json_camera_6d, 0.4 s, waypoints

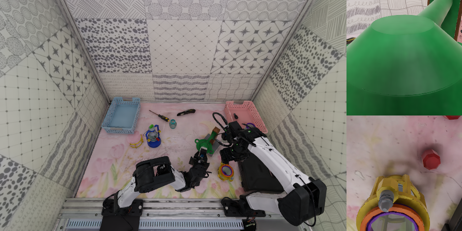R 295 230 768, -1 62 78, 97 -17 15, 72. L 165 203 843, 34 -66 67, 94 29 -19, 23. Camera 886, 1 -63 -77
{"right": {"position": [0.295, 0.230, 0.768], "rotation": [-0.225, -0.765, 0.604, 0.974, -0.172, 0.145], "gripper": 0.072}, "left": {"position": [0.165, 0.203, 0.843], "rotation": [0.072, -0.693, -0.717, 0.937, 0.293, -0.189], "gripper": 0.023}}

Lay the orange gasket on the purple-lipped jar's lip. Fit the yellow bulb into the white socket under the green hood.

{"right": {"position": [0.326, 0.173, 0.784], "rotation": [-0.245, -0.751, 0.613, 0.969, -0.189, 0.156], "gripper": 0.058}, "left": {"position": [0.166, 0.198, 0.833], "rotation": [0.046, -0.694, -0.719, 0.939, 0.275, -0.205], "gripper": 0.017}}
